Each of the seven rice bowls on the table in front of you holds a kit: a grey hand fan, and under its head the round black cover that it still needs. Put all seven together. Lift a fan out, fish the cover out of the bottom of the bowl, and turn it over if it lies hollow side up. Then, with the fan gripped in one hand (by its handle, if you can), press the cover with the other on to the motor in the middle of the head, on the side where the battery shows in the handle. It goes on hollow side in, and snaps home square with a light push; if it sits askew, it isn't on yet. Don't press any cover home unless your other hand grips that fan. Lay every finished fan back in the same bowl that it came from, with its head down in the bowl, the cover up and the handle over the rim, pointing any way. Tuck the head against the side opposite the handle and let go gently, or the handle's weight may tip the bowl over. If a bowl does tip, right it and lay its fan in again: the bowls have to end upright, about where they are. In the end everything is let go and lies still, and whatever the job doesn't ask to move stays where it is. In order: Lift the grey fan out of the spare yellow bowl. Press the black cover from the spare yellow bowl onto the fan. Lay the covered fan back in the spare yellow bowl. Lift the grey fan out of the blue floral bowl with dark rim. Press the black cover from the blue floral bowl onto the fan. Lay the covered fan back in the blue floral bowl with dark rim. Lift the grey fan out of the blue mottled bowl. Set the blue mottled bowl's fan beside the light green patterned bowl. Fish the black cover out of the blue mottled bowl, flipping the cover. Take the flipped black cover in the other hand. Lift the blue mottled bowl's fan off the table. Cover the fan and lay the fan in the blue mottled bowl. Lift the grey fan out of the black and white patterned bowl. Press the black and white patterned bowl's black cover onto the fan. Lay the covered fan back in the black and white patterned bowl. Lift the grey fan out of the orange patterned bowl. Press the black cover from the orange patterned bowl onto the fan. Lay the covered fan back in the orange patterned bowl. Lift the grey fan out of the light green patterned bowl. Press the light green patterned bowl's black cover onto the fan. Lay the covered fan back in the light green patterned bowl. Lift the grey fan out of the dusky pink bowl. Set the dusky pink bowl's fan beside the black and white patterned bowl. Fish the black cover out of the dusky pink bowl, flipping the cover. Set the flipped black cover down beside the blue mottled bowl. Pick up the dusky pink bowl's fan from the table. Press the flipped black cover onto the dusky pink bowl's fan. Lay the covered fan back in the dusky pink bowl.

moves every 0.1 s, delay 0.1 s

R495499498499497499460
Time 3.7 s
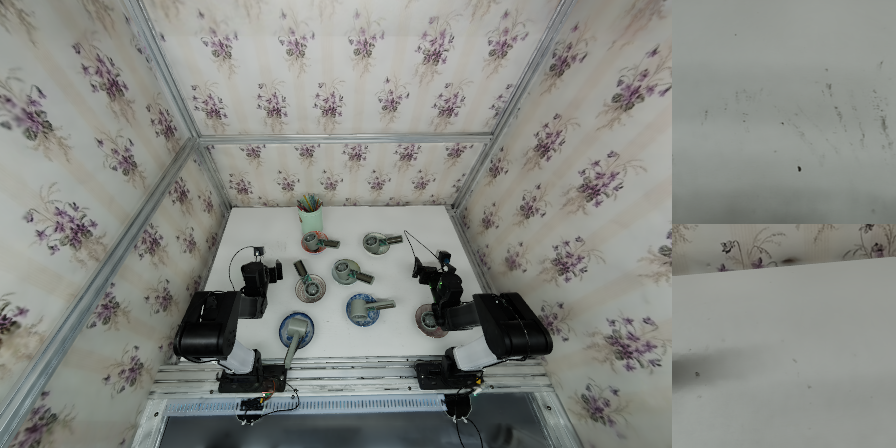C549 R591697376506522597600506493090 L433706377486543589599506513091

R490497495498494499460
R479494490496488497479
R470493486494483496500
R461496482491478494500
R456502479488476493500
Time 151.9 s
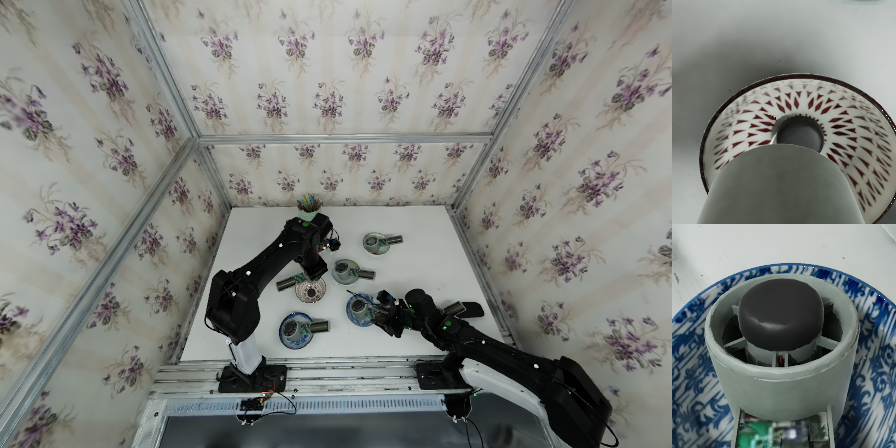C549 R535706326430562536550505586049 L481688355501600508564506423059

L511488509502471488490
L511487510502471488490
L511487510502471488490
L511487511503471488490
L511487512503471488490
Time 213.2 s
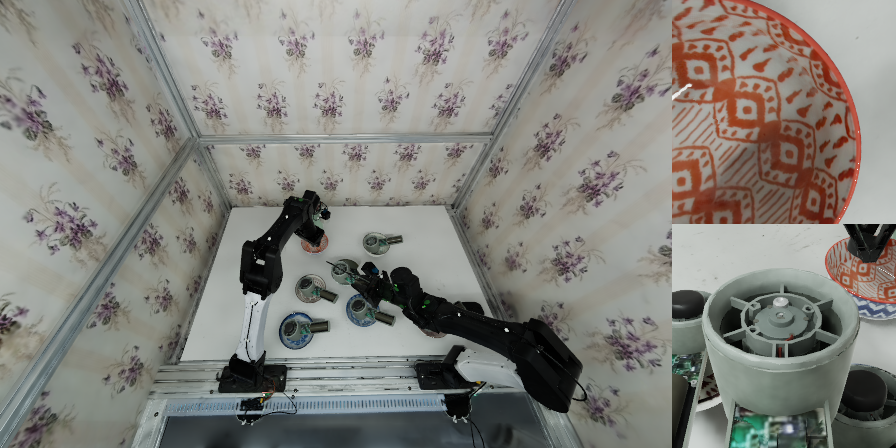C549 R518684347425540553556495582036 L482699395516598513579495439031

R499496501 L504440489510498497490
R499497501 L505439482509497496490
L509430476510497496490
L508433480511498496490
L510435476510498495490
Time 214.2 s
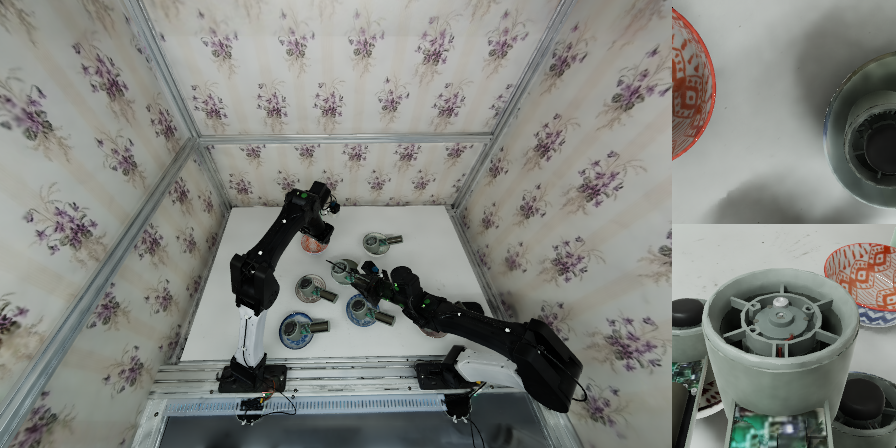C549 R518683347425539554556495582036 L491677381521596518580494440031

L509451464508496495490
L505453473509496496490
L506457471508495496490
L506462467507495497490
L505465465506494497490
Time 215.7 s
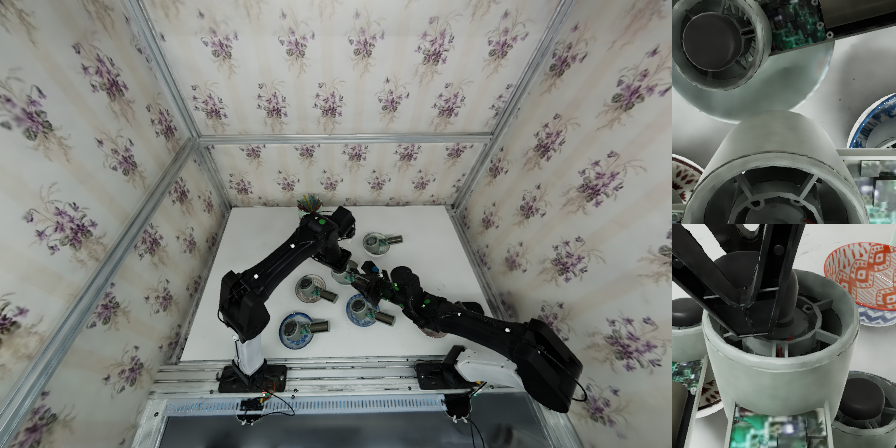C549 R518683347425539554556495582036 L504677353520597511583490445031

L501476508512498494490
L501477508512498494490
L501478508512498494490
R499498500 L501479508512499494490
R499497500 L501478508512499495490
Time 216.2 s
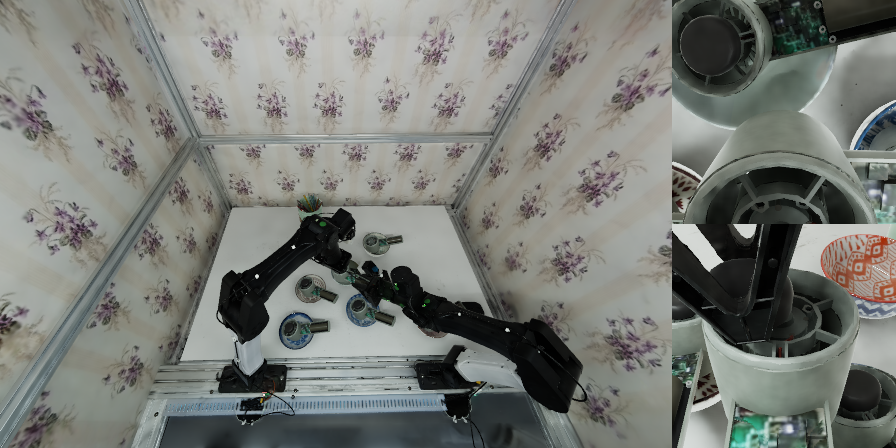C549 R519684348426540554557495582036 L504679354520597512583490445031

R498496500 L501476507512499495490
R498495500 L501475507511499495490
R498496500 L501475507511499494490
R498496500 L501474508511499494490
R498496500 L501474508511499494490
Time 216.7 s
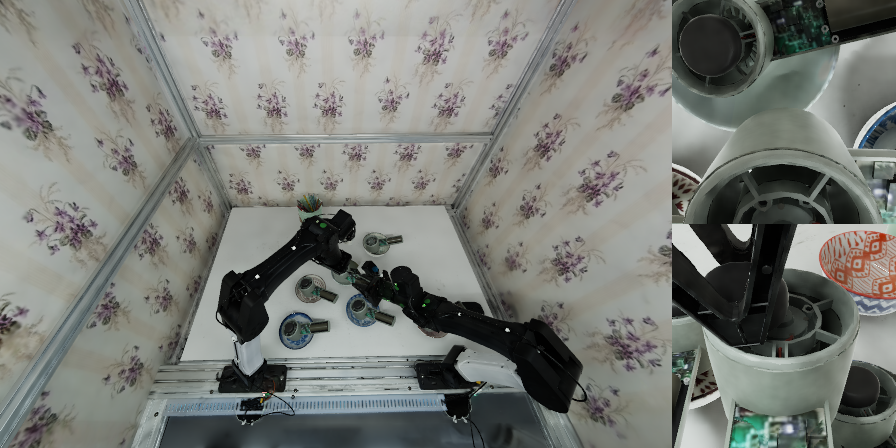C549 R519684348426541554557495582036 L504680354520597513583490445031

R498497499 L501476507510499495490
R499501498 L502481506508499495490
R501505497 L502489505505499497490
R502509496496499497490 L502494504503499498490
R502511496496499497490 L503496504503500498490
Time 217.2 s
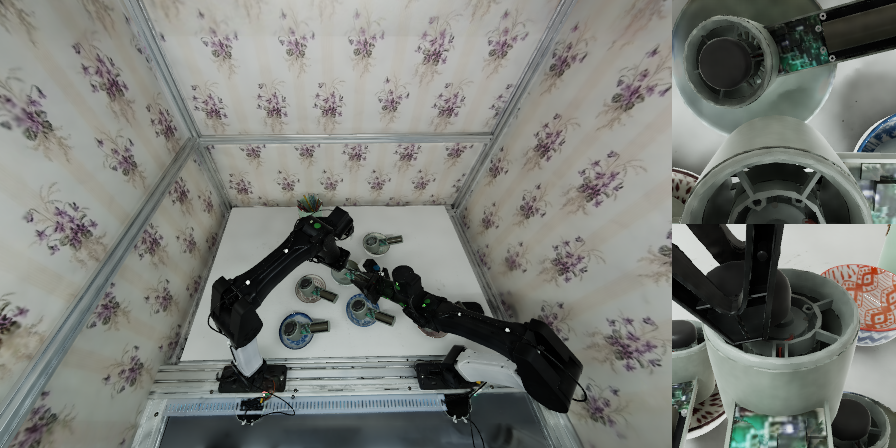C549 R518681349425535556558494581036 L504674354523595520583492445031

R502511496496499497490 L503496504
R502511496496499497490 L503497503
R501510495496499497490 L503496502
R500508496497499498490 L502497501
L496502495497500502490
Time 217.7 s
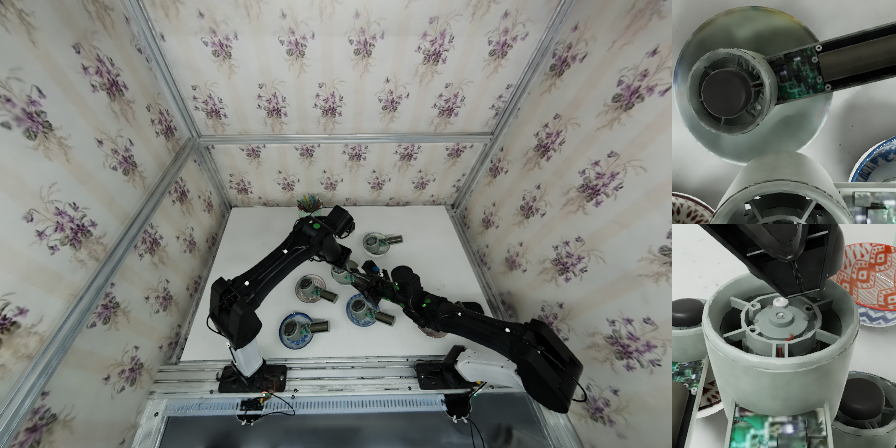C549 R518684347425540552556496583036 L506672357527593525583491445031

R501497504502503501490 L494506492495500504490
R501496505502503501490 L493507492495500504490
R501496505502503501490 L494506493495500504490
R501496504502502501490 L496505495496500503490
R501496504 L498503497498500502490
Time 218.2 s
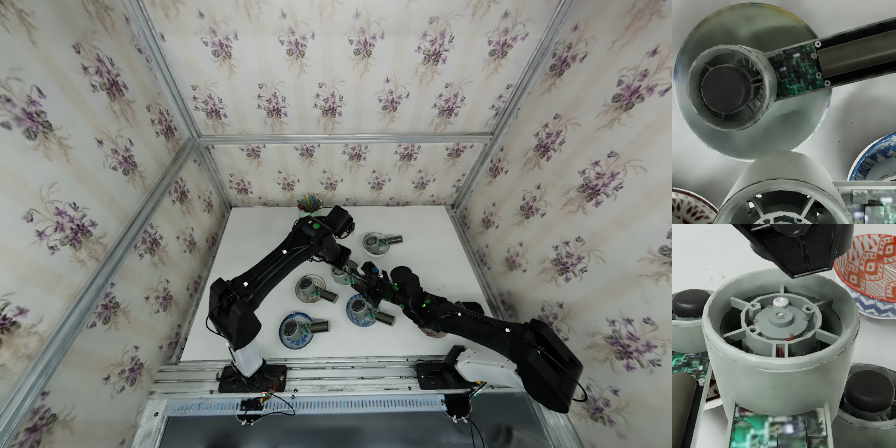C549 R518684347425540552555496583036 L505673356525594523583491445031

R500497503 L500503500
R500498502 L501502501
L501502501
L501502502
L501502502
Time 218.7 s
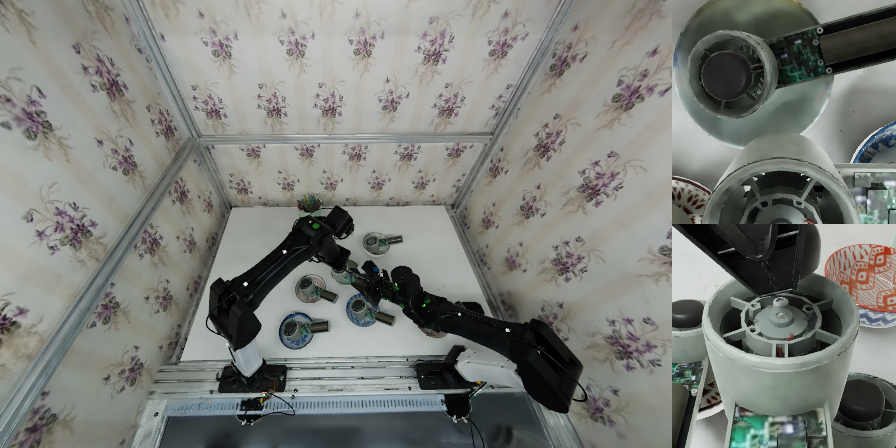C549 R518683347425539553556495583036 L504673355524594522583492445031

L501502502
hold
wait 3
L501503502
L502507503
L502508503
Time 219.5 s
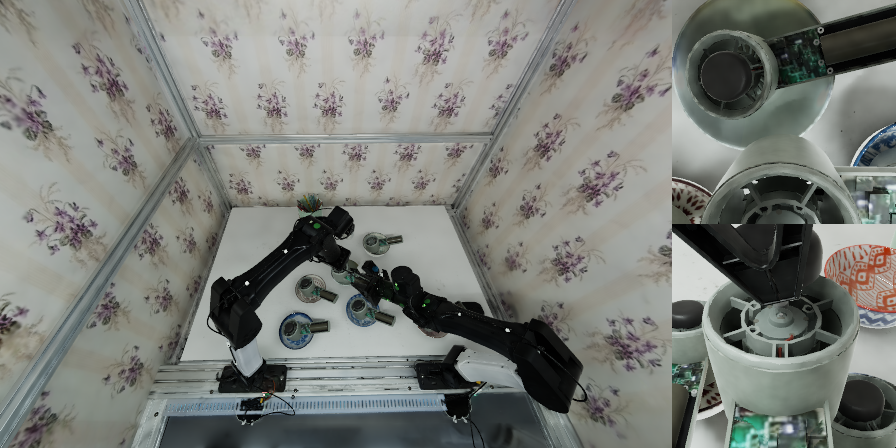C549 R518683347425539553556495583036 L505673355524594522583492445031

L501510502
L500511500
L500511499
L499511499
L499510499
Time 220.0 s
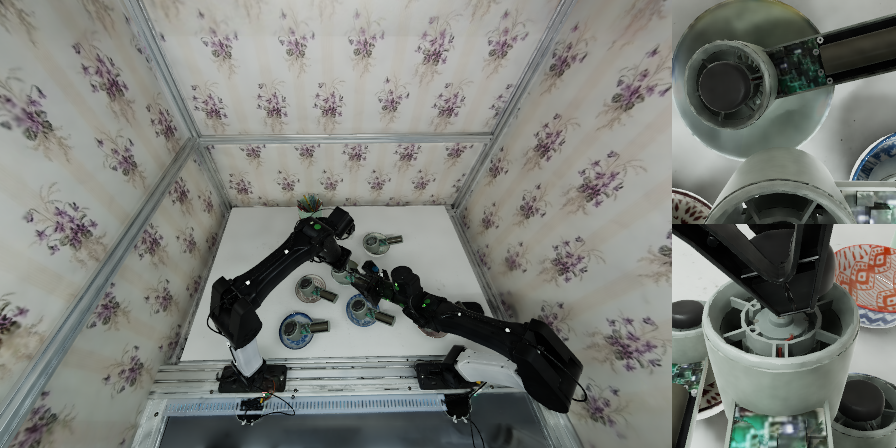C549 R518683347425539553556495583036 L505675356525594523583491445031

L499511499
L499510499
L500515499
L500519499
L501522499
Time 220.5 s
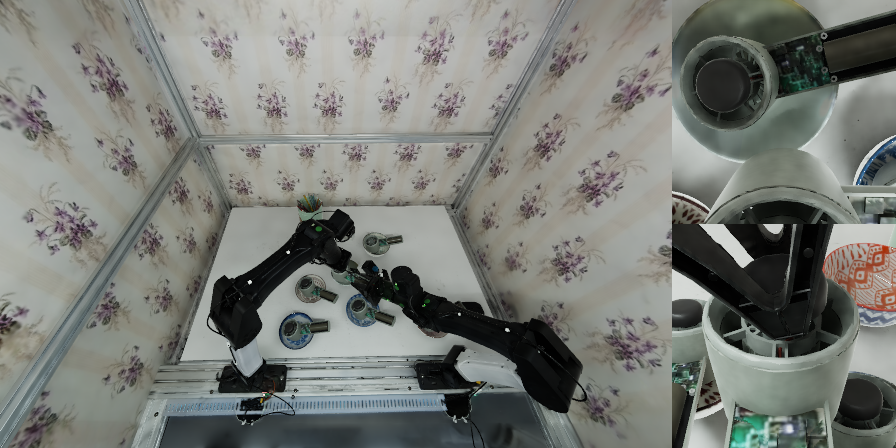C549 R518684348425539554557495582036 L505678356524594522583492445031

R500498500 L501522499
R499493501502500502490 L500519498
R497489501503499504490 L499517498
R496487502504499504490 L498512498
R495484502504499505490 L497508498
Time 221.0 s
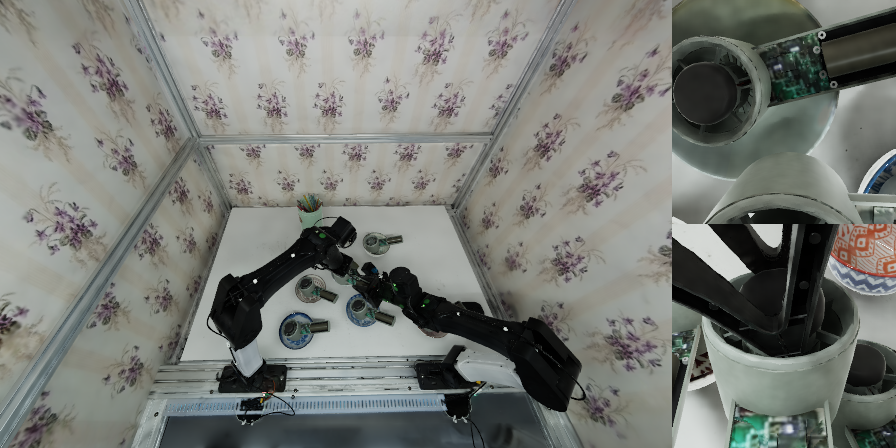C549 R520688347428544553557496582036 L507684356525594522583491444031

R494483502505499505490 L496507497
R494484502504499505490 L496507497
R494484502504499505490 L495502497
R494484502504499505490 L495497497
R495485501504499504490 L494491497
R495486501504499504490 L494487497
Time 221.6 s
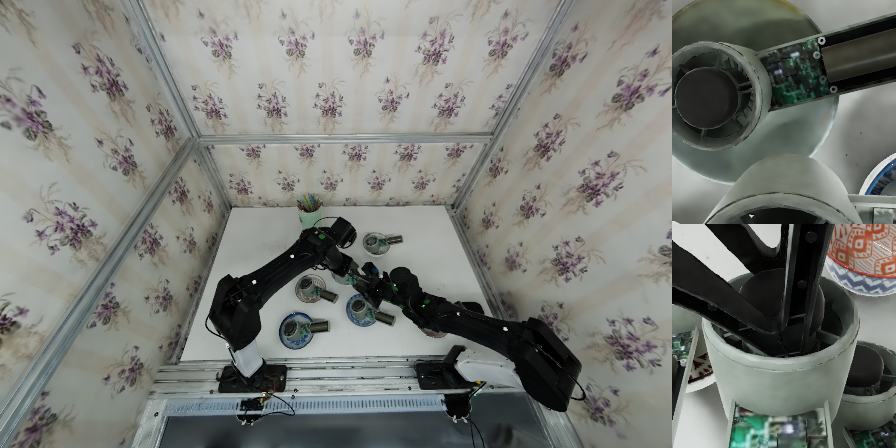C549 R520687347428543554558496581036 L507683356525594524583492444031

R496488500503499503490 L494487496
R497493499 L495491496497500501490
R499499498 L496497495497501501490
R499502498 L496500495497501501490
R500503498 L497502495497501501490
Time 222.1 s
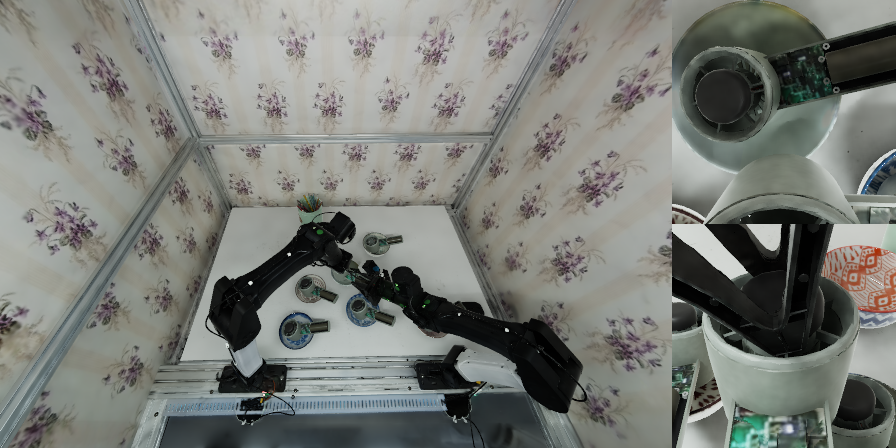C549 R519683348426538555558495581036 L506678357525594525583493445031

R500503499 L497502495497501501490
R500503499 L498502496497501501490
R501503499 L498502496
R501503499 L499502496
R502504499 L499503497
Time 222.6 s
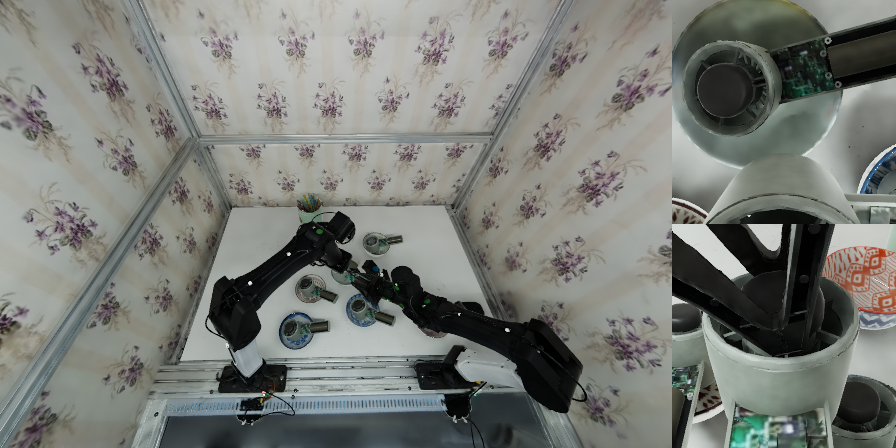C549 R518683348425538554557495582036 L505678356524594524583493445031

R502504500 L500502498
R502504501 L500502498
R502504501 L500502499
R502504501 L501502499
R502504501 L501502499
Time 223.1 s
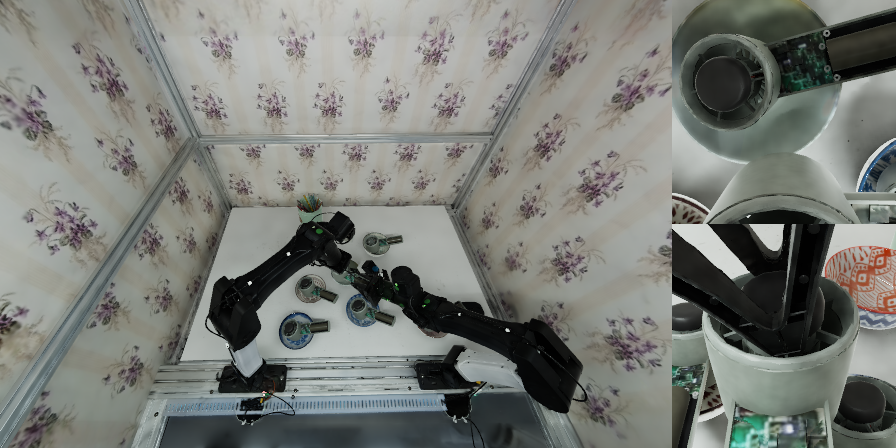C549 R518683347425538554556496582036 L505678356524594523583493445031

R502504501
R502503501
R502502501
R502502501
R502502501 L500500500500500500514
R501502501 L500500500500500500507
R501502501 L500500500500500500506
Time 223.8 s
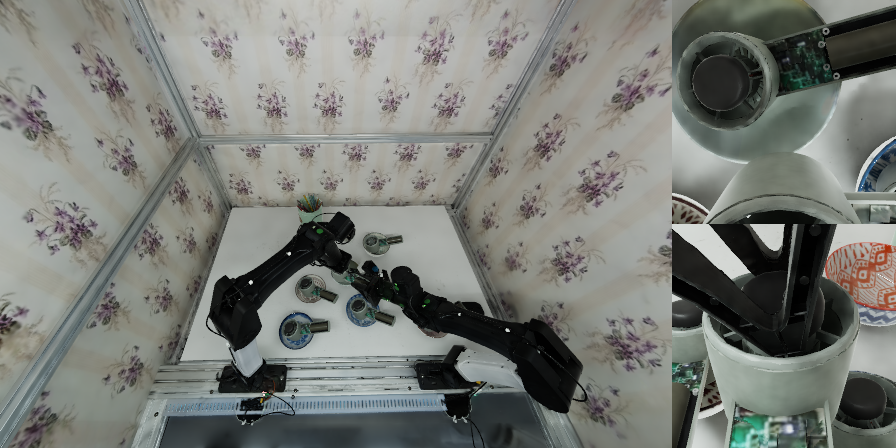C549 R518683347425539553556496582036 L505679356524595522583492445035

R501502501
R501502501
R501502501
R501502501
R501502501 L499490500
R501502501 L498480500
R501502500 L493467501500499499500
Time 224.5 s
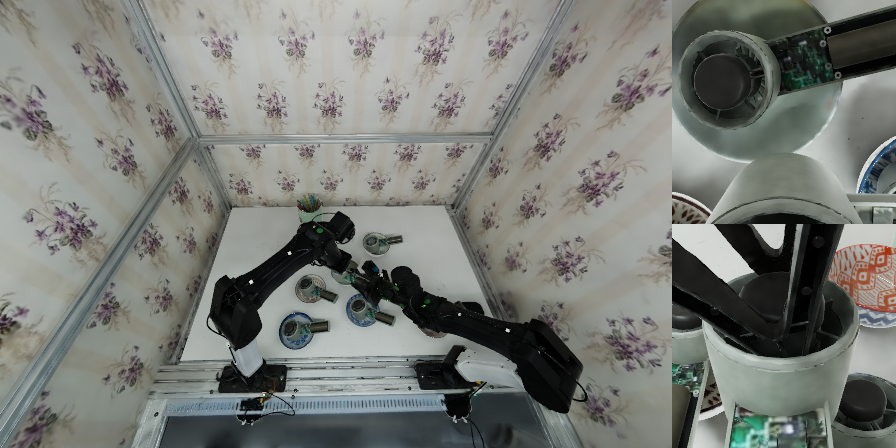C549 R518683347425538554556496582036 L505678356523595522583492445038

R502505500 L488458501501498499500
R503509498497500497490 L483457502501496500500
R503513497496500496490 L471467502501493501500
R503513497496500496490 L459479503499490502500
R503512498497500496490 L452487503499488502500
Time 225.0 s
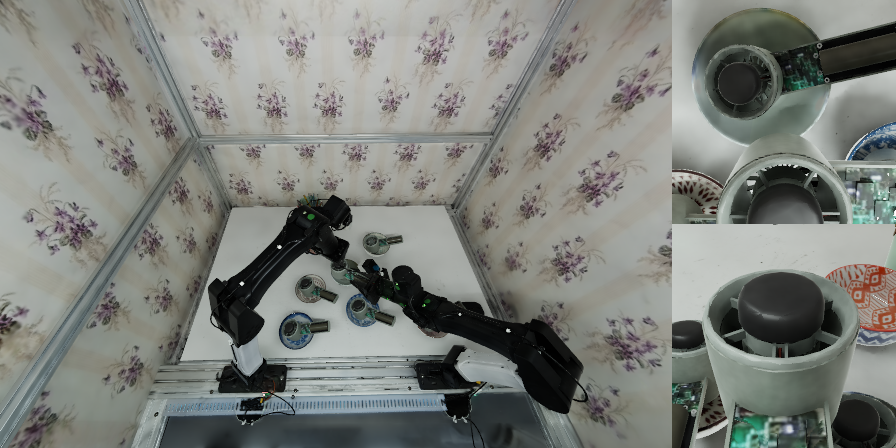C549 R517681348424535555557495582036 L502665357525594523585491448038

R498512506497502497490 L450482503501487501500
R492511515497503497490 L451477501504488500500
R491508515497503498490 L464479498504491499500
R486506523497505498490 L472483497504493500500
R482504529497507499490 L477487498503495500500
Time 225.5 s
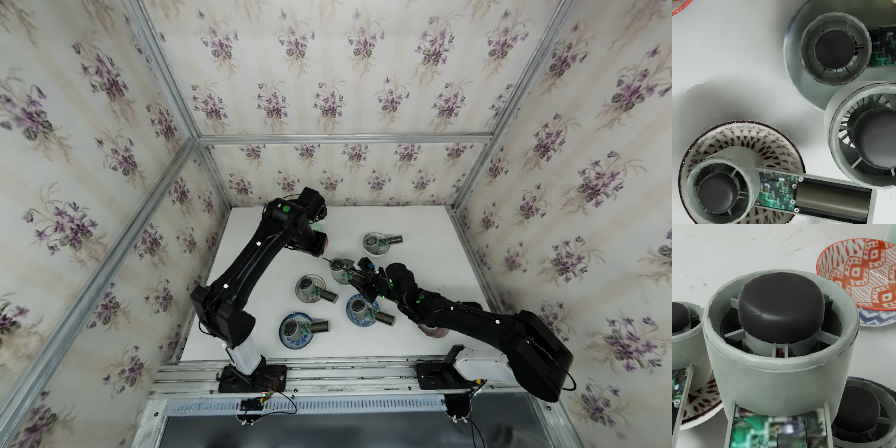C549 R516685351427541554558495581036 L486661359520595524592491461038

R477507536496509498490 L476488499503494500500
R477510538496510498490 L477488500504494500522
R477510537496510498490 L481487499504496500522
R477511536495510498490 L485487498504497500512
R482510526496508498490 L488488498504498500500
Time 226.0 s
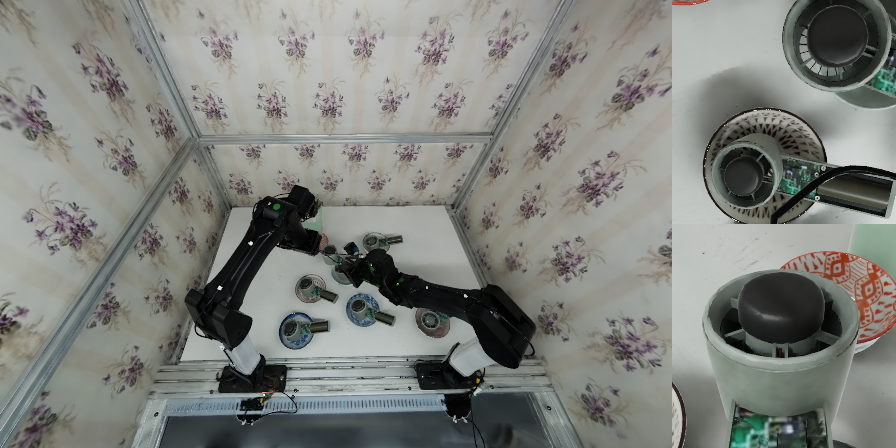C549 R507686366434544561567497575036 L480660359518595524594491467059

R482512526495508497490 L490488499505498500500
R481514527494508497490 L493488499505498500500
R478515532494509497490 L493488499506499499500
R480517530494509496490 L493488499506499499500
R483518525494508496490 L493488499506499499500
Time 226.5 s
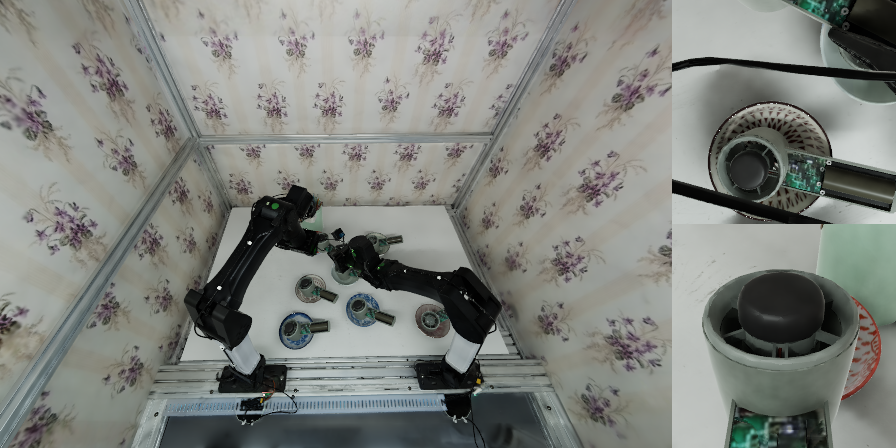C549 R498687380441548566574498567036 L478660359518596523594491467059

R486517520494507496490 L495489501505499500500
R491516513495505497490 L497494503503499500500
R493516510495504497490 L499499504
R493515508496504497490 L500500504
R492514509496504497490 L500500504
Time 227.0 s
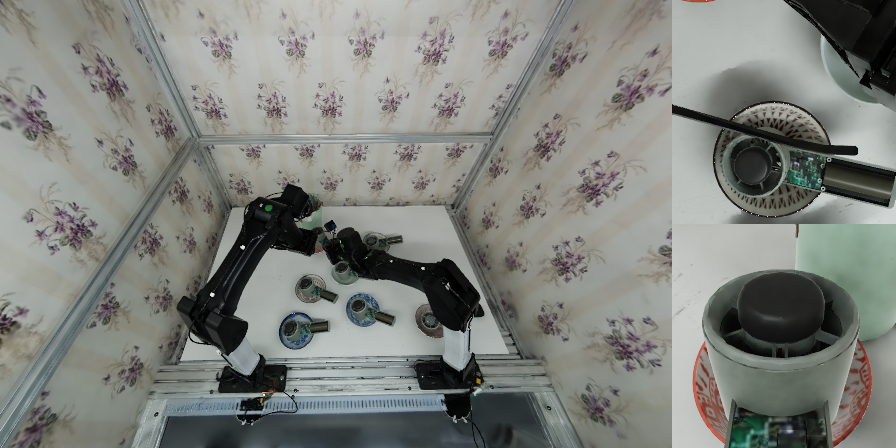C549 R494689388447551568578499562036 L477657358519595527594490468059

R493514507497503497490 L500500503
R494514505497503497490 L500500503
R496514502497502498490 L500500502
R495513502497502498490 L500501502
R494513503497502498490
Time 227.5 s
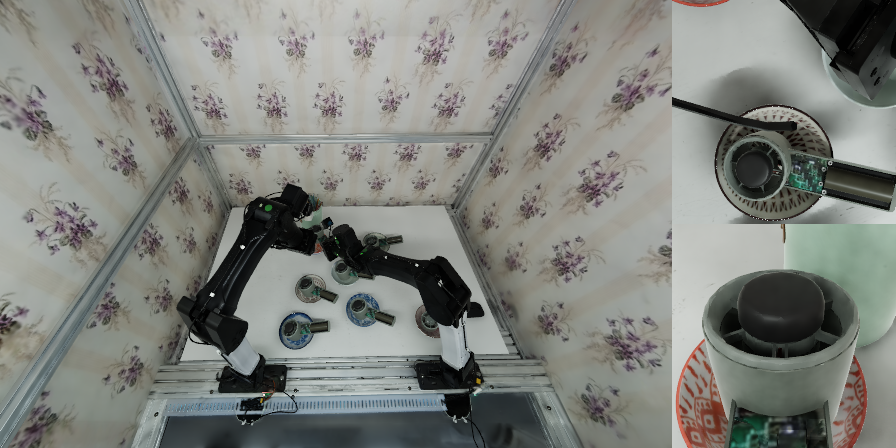C549 R492690392450553569580498560036 L477657358519594527594491468059

R493512505497502498490
R494512503498502498490
R496513500498501498490
R498513498498501498490
R497512497
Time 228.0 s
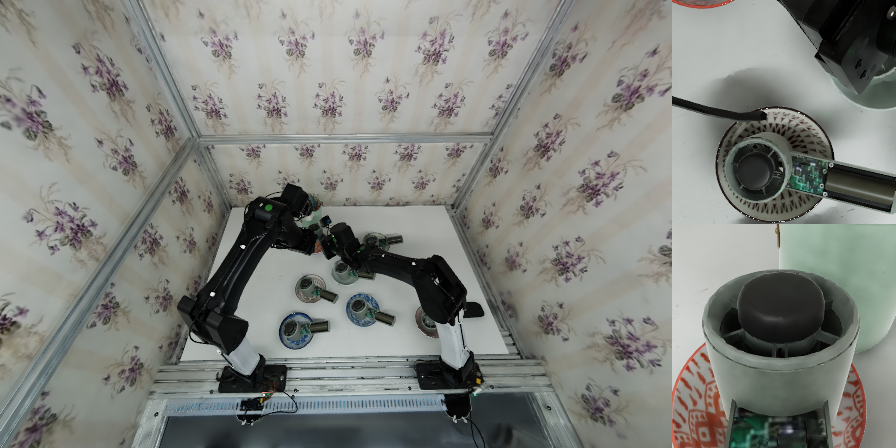C549 R491690393451554569581498558036 L477657359519594527594491468059

R497512498
R497512498
R498510498
R499506499
hold
